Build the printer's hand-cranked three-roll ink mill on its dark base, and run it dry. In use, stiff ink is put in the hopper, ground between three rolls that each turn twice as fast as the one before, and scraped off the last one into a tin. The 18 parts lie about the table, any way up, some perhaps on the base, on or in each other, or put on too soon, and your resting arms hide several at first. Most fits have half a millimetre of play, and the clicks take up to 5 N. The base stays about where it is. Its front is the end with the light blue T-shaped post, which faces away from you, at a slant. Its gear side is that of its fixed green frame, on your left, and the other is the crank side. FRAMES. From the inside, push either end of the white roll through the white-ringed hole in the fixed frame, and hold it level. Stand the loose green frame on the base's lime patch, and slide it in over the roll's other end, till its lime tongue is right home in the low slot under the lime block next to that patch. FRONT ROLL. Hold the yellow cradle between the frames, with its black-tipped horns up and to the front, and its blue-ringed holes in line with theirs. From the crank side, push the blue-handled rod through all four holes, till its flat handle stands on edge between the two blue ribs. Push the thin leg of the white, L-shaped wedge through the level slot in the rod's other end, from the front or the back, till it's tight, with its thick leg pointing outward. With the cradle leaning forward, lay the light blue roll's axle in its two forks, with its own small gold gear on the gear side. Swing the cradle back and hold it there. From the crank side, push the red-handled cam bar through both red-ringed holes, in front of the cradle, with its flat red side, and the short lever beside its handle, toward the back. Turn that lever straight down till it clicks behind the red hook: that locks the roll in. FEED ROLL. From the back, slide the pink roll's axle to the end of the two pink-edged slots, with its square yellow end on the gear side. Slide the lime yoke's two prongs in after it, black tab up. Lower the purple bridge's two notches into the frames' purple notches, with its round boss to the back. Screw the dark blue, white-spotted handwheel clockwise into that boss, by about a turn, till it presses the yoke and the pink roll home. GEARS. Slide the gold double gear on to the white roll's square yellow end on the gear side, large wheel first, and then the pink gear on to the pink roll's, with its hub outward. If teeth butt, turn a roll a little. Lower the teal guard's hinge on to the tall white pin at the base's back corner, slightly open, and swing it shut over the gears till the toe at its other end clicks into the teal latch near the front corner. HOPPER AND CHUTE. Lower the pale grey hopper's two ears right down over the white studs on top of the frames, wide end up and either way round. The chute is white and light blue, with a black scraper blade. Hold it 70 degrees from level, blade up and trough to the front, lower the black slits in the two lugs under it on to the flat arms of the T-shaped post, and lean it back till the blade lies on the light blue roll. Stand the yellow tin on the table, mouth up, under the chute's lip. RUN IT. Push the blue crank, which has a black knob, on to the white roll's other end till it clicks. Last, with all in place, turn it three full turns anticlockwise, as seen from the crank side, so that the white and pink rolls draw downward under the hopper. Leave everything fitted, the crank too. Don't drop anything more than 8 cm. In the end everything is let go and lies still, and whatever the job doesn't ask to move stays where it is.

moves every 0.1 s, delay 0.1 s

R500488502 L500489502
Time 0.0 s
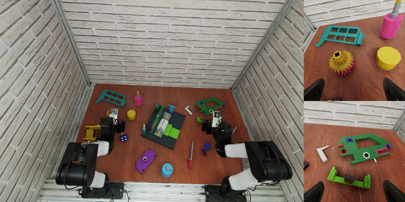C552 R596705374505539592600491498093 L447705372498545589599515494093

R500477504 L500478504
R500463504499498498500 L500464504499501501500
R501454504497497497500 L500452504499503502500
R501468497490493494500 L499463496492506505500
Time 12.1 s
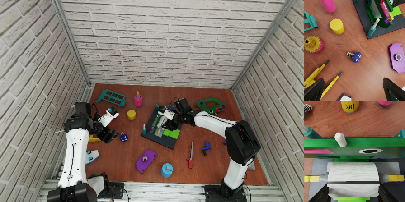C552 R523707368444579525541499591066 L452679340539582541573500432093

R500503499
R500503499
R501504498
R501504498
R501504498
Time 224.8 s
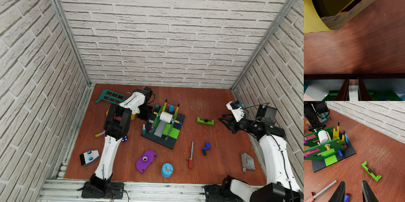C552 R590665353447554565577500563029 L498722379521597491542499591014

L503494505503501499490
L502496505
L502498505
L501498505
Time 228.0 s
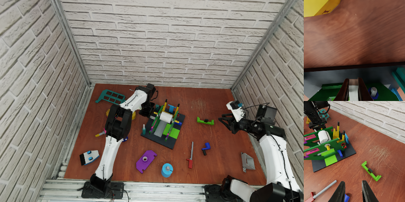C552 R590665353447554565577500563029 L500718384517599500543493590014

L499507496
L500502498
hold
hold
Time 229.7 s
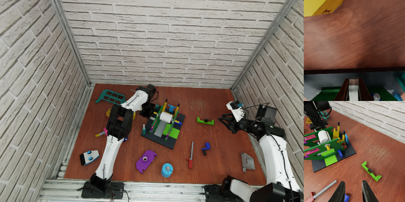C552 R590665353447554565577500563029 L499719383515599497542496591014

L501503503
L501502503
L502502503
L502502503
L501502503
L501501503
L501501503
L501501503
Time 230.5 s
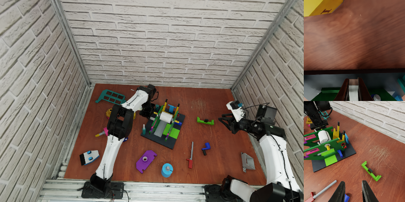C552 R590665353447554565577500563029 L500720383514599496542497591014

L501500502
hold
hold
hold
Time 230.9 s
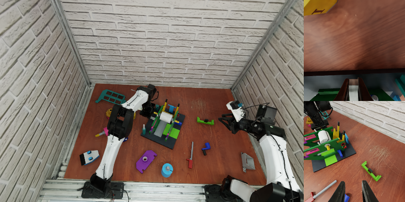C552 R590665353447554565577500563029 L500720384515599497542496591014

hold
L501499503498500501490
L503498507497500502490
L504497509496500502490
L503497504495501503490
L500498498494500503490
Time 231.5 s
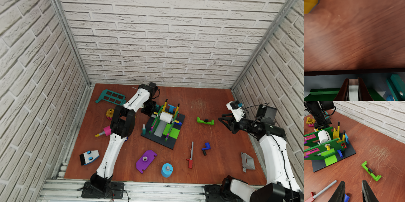C552 R590665353447554565577500563029 L502720389514599497542497591014

L500499498495500502490
L500500499497500502490
L502499503500500500490
L503499505502500499490
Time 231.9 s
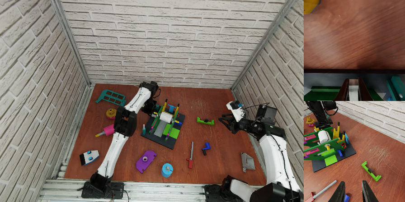C552 R590665353447554565577500563029 L502720389512599492542502591014

L504498507503500499490
L504498507503500499490
L504498506503500499490
L503498505503500498490
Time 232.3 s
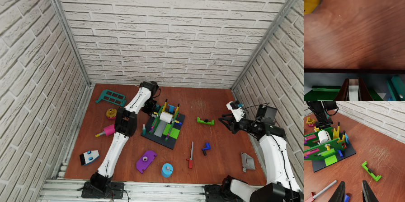C552 R590665353447554565577500563029 L502720389512599491542503591014

L504498505503500498490
L504499505
L503498505
L503498505
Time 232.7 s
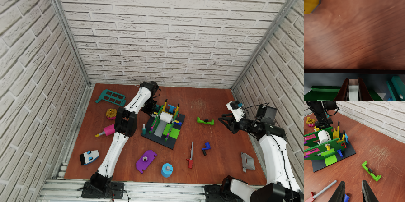C552 R590665353447554565577500563029 L502720389512599492542503591014

L503498505
L503498505
L502498505
L502498505
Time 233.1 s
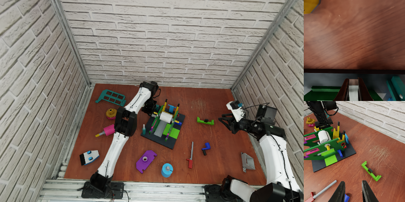C552 R590665353447554565577500563029 L502720389512599492542502591014

L502498504
L502498504
L502499504
L502498504
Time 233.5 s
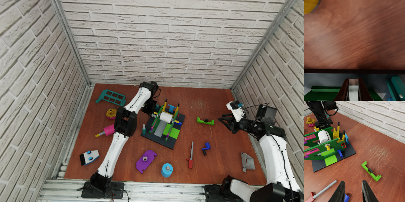C552 R590665353447554565577500563029 L502720389512599492542502591014

L502499504
L503498507504500499490
L505498509505501498490
L504501507503501499490
L503503505501500499490
L502505503500500500490
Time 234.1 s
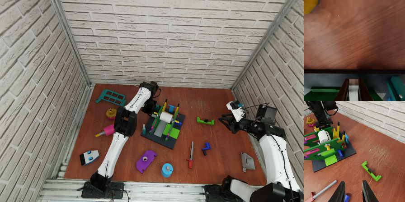C552 R590665353447554565577500563029 L502720389512599493543502590014

L502507501499500500490
L501510499498500501490
L500512498497500501490
L499514496495500501490
L498516494494500502490
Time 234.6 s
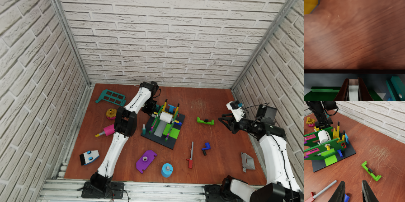C552 R590665353447554565577500563029 L502720389512599493543502590014

L497519492493500502490
L496521491493500503490
L495523489492500503490
L495526487491500504490
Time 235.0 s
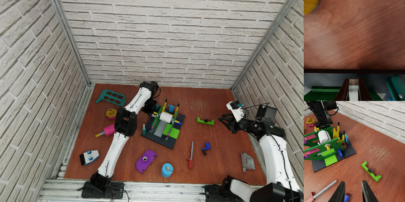C552 R590665353447554565577500563029 L502720389511599492543502590014

L494528486490500504490
L493530485489500504490
L493533484488500505490
L493536483488500505490
L492539482487500505490
L492541482487500506490
L492541482487500506490
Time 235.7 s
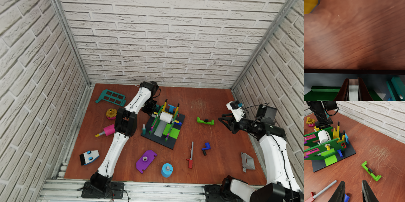C552 R590665353447554565577500563029 L502720389512599491542503591014

L492543481487500506490
L492546480486500507490
L491548479486500507490
L491550479485500507490
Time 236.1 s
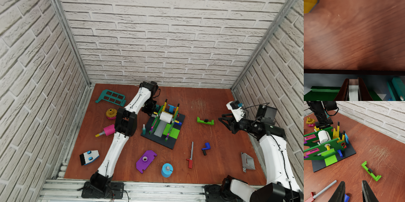C552 R590665353447554565577500563029 L502720389512599491542503591014

L491550479486500507490
L491549479486500507490
L491549479486500507490
L491548479486500508490
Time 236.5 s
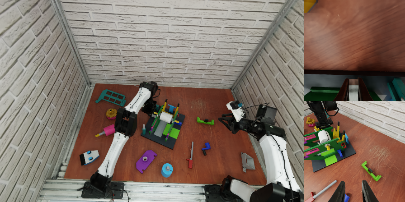C552 R590665353447554565577500563029 L502721389513599490542504591014

L491548479486500508490
L491548479486500508490
L491548479486500508490
L491548479486500507490
L491548479486500508490
L491548479486500508490
L491548479486500508490
L491548479486500507490
L491548479486500507490
L500500500500500500490
hold
L500502499
L500502499
L500503499499500500520
L499503499499500500520
L499503499499500501516
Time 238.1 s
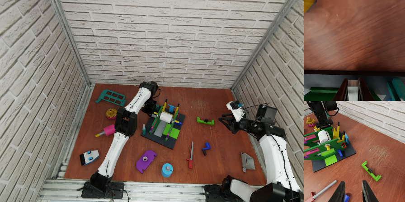C552 R590665353447554565577500563029 L503721390513599492542502591025

L495503492496500502500
L495502492496500502500
L496502491496500502500
L495500491496500502500
L494498490496500502500
L492482493499499500516
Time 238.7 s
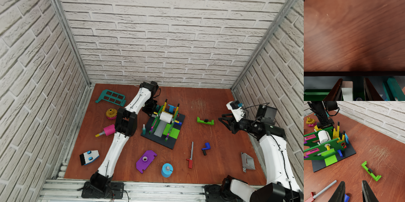C552 R590665353447554565577500563029 L503721391514599493542500591033

L491465496502499499516
L490459496502499499509
L489459496
L488485490496499502500
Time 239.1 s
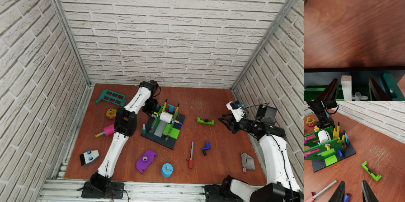C552 R590665353447554565577500563029 L504717392516599497542496590049

L486511484490499504500
L486517483489500505500
L487500485493499503500
L487483488497499501500
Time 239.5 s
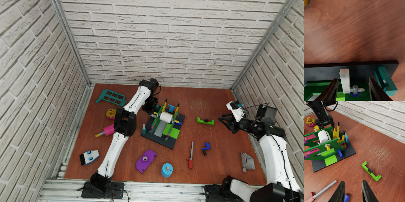C552 R590665353447554565577500563029 L504716392516599498542495590049

L488467491500499500500
L490447497506499498500
L490450499505499498500
L489463495
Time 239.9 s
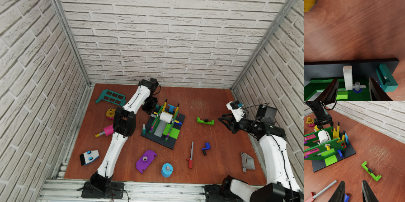C552 R590665353447554565577500563029 L503711392517599500542493590049

L488480493
L486491488495499502500
L486492489495499502500
L487492490496499502500
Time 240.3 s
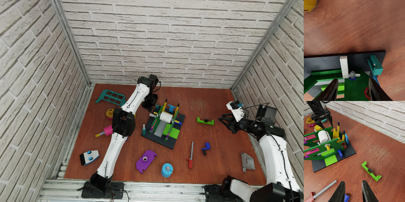C552 R590665353447554565577500563029 L504706393518598503542489590049

L489492490496499502500
L493492492
L497494494
L499496497
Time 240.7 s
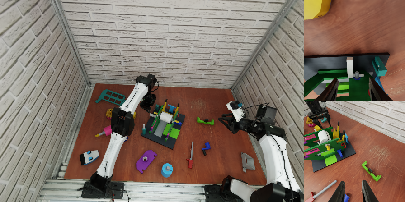C552 R590665353447554565577500563029 L501705391517599500541493591049

L501498500
hold
L501500502
L501500502
L501500502
L501500502
hold
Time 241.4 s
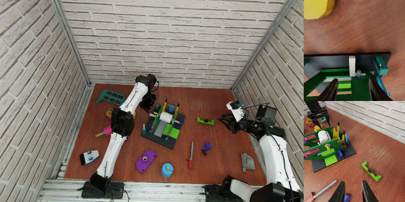C552 R590665353447554565577500563029 L500704390516599499541494591049

hold
hold
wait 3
R511509502 L496491501503504498500
R522517503498500501500 L491481502505508497500
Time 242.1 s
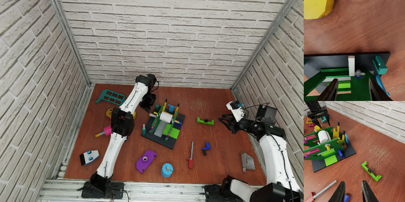C552 R591665353447554565578500563029 L500704390517599500541493591049

R514515503493499506500 L484469501508513496500
R496509501488498511500 L479459502511516495500
R485498498490497511500 L481467500509514496500
R476489497489498512500 L482468499510516497500
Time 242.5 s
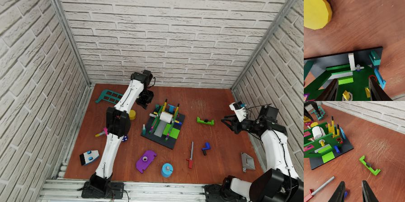C552 R596671355447557562579508560029 L497696391520598505549486586049

R472488496485500514500 L482471496510518498500
R475491496485500513500 L486480495508515498500
R474491494482502514500 L483475495510516498500
R471491492480503514500 L481471495512517498500
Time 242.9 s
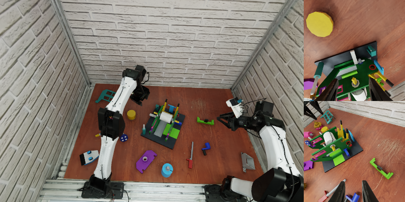C552 R589667355440558555576523560029 L490685389525596511561475575049

R474492493483502512500 L485477496510515499500
R473491491480503511540 L483475494512516499500
R472491490477504512540 L482474492513518500500
R477493491481503509528 L486483493509515500500
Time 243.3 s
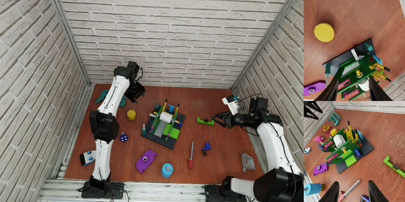C552 R581664353434559546573540555057 L484675387528594518571467562049

R475493488479504508507 L484479493512516501500
R473492486476505508500 L483479490513518501500
R467491483473505508500 L480478485515520502500
R466491481471506507500 L478474485518521502500
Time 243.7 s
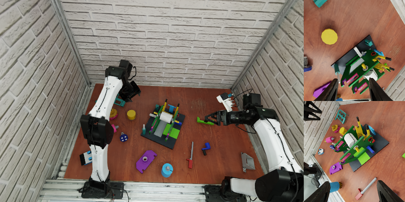C552 R571661351428560536569556545074 L478668383531592523579462547049

R469495479470507506500 L479477484519522503500
R471497479469508505500 L481481484519522504500
R473500479469508504500 L483487484519523505500
R474502479468509503500 L483490485519523506500
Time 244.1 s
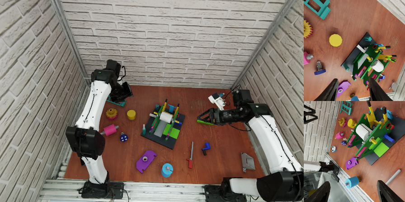C552 R560658345425562522566570527074 L470660376534589532587458525049

R475505479469509501500 L484494485519523507500
R477506479469509500500 L485496485520522508500
R478508479470509500500 L486500484520522508500
R480510480470509499500 L487501484520522509500
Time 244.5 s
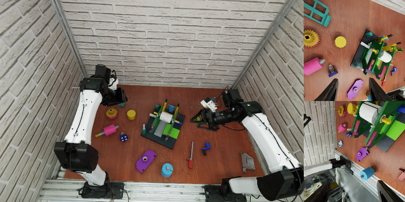C552 R552658339423564509564577506074 L464658369535586538592461503049

R481513480470509498500 L488503485520522509500
R481517479470509498500 L489506485520522510500
R482521478469509497500 L490509485520522511500
R483525478469509497500 L491511485520521511500
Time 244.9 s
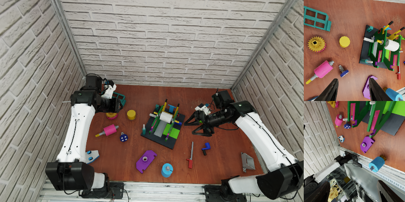C552 R544661332424565495564574478074 L458659359536582546593472477049

R484527479470509497500 L493512486521521512500
R484528480470509498500 L493514486521521512500
R485530479471509498500 L495513490519519511500
R486531479471509498500 L496511493517517510500
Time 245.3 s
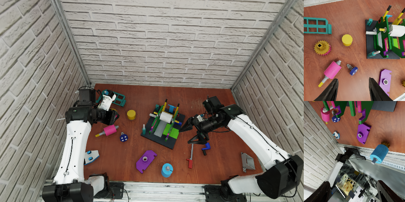C552 R540670326425564483564562454074 L455664351535578552590488458049

R488532478471509497500 L500506501512512507500
R489532477472509497500 L501503505508508504500
R490532476472508496500 L502501508505505501500
R491533474472508496500 L502502507504503500500
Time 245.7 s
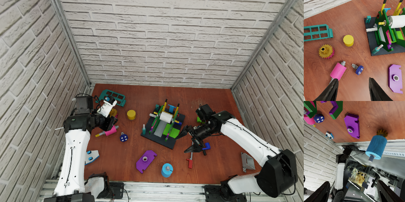C552 R537679320425561473561547436074 L454666348535575556586499448049

R492532473472508495500 L502503506503502499500
R493532471472508495500 L502503506502502498500
R495521479480506496500 L502502505
R495519482482505496500 L501500504
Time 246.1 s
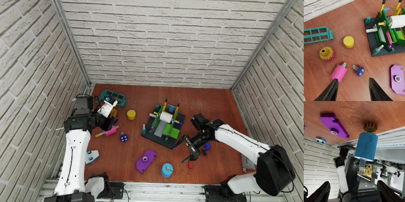C552 R534691311426556462558523422074 L454666349536574557584500446049

R495518484485505497500 L500502502
R496521481484504496500 L500503501
R497520481485503496500 L500503500
R497511488489502497500 L500502500
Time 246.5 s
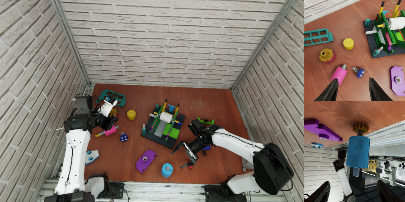C552 R533696306427553458555510417074 L454666350537572558584500446049

R496509491492502498500
R496509493494501499500
R496512491494501499500
R496512492494501499500
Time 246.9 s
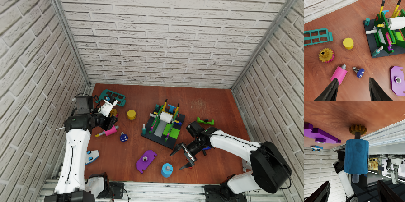C552 R532699305426552457554506416074 L454666350537573558584500446049

R497511492494500499500
R496510493495500499500
R497510492495500499500
R499508491495500498500
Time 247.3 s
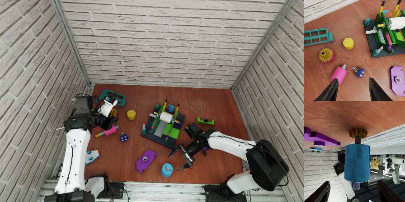C552 R530702305426551457553505415074 L454666350537573558584500446049

R500506492495500498500
R501504493495500498500
R502504493495500498500
R503504493496500498500
